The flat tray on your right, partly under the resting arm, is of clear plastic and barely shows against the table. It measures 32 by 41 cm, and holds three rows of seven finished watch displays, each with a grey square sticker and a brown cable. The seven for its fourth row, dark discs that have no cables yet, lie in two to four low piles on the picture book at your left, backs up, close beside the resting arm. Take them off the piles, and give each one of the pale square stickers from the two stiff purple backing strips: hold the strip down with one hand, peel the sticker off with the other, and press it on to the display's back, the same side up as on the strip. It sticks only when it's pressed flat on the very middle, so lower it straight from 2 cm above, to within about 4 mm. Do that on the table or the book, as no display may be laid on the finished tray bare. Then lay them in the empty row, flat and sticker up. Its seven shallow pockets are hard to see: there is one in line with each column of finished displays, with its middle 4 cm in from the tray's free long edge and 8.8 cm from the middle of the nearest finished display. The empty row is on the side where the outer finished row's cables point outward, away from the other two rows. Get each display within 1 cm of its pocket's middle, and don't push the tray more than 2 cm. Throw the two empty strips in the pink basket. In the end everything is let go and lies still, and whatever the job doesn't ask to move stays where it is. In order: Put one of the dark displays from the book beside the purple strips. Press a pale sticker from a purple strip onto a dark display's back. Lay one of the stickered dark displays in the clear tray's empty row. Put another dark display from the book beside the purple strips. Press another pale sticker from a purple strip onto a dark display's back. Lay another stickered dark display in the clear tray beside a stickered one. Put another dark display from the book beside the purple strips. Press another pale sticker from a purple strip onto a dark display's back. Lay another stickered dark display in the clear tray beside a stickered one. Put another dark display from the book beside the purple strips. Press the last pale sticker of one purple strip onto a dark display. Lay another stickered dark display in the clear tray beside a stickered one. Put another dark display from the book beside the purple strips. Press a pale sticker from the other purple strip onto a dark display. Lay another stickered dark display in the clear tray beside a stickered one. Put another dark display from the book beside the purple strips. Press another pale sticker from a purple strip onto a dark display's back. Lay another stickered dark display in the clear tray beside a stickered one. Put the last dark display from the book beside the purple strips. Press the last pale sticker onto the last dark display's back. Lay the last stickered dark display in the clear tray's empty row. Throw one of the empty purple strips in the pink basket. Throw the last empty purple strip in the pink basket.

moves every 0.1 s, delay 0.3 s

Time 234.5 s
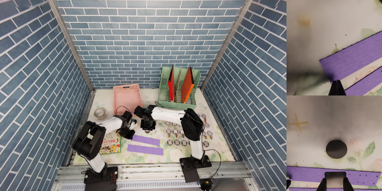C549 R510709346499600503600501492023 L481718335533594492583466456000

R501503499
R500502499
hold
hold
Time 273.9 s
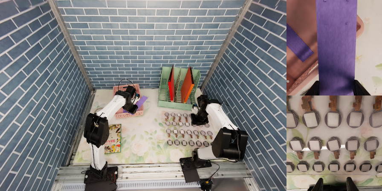C549 R595692349500600500600500498033 L481689379517596523586497450046

L486511533498469503500
L485514532498469503500
L485516530497469503500
L485527528497472504500
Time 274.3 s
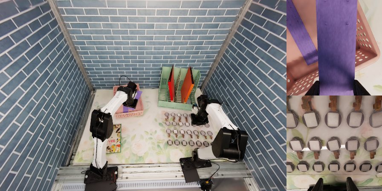C549 R595692349500600500600500498033 L480689390511596527597496476046

L485537525497474504500
L486550514497482504500
L488555509498488504500
L490551507500493504500
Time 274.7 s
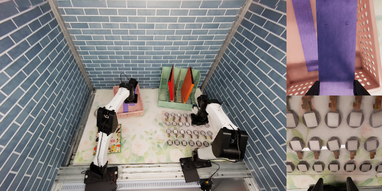C549 R595692349500600500600500498033 L478691400504596529600495502046

L493542509502495503500
L494536512504496502500
L494527511503497502500
L494521509502497503500
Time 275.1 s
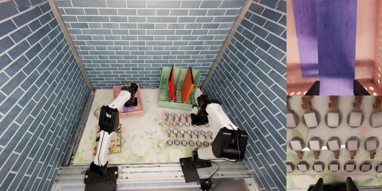C549 R595692349500600500600500498033 L476704399499597524599498512046

L494515508502498503519
L493515506501498503519
L492516505500498504512
L492516504500498504500
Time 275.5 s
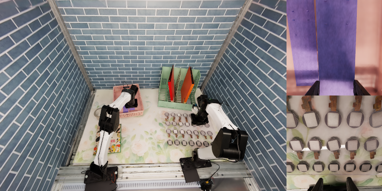C549 R595692349500600500600500498033 L477708401500597526599497513050

L492515502499498504500
L494512501499498503500
L496506500
hold
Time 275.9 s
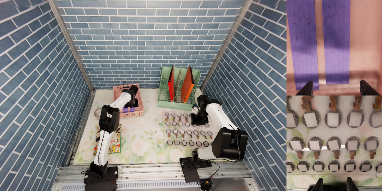C549 R595692349500600500600500498033 L476710402499596527599498513064

L500488500
L501476500
L501457500
L501442500
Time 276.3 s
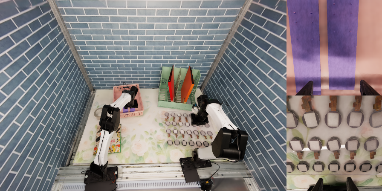C549 R595692349500600500600500498033 L475712402496596526599500515064

L500447497
L498459491497500500500
L496483487494500501500
L496498486493500502500
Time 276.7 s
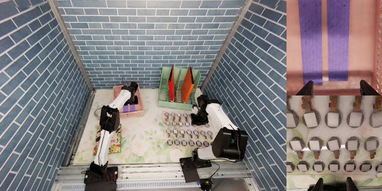C549 R595692349500600500600500498033 L476699405497595530599498515064

L497503489494501501500
L499500493496501501500
L500497496
L501496497
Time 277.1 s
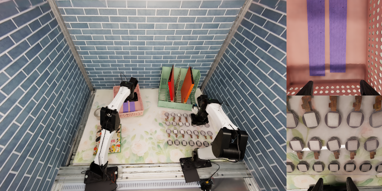C549 R595692349500600500600500498033 L475692404497596529599499515064

L501496498
L501497499
L501497500
hold
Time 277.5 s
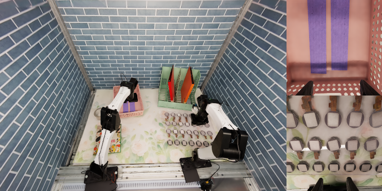C549 R595692349500600500600500498033 L475693403496596526599500515064

hold
hold
hold
hold
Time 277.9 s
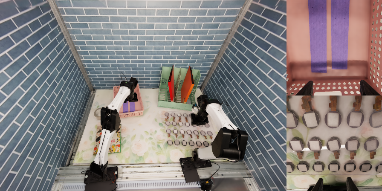C549 R595692349500600500600500498033 L475692403496596527599500515064

hold
hold
hold
hold
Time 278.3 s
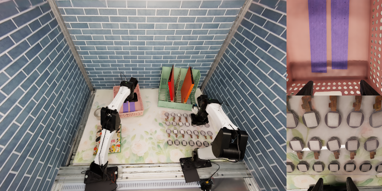C549 R595692349500600500600500498033 L475692403496596526599500515064

hold
hold
hold
hold
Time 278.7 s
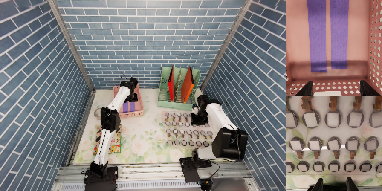C549 R595692349500600500600500498033 L475692403496596526599500515064

done
